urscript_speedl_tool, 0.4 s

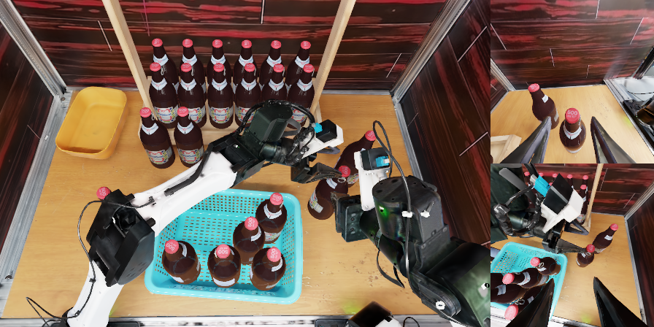R 207 533 230, -15 65 75, 98 1 19, 56. L 213 604 338, 96 26 -6, -6 0 -100, 56. Camera 867, 3 88 48, 100 -3 0

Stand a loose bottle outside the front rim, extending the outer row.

speedl(in_tool([-0.031, -0.080, -0.010, 0.24, 0.17, -0.19]), a=5) # right
rq_move(102) # right
speedl(in_tool([0.000, 0.000, 0.000, 0.00, 0.00, 0.00]), a=5) # left
rq_move(101) # left
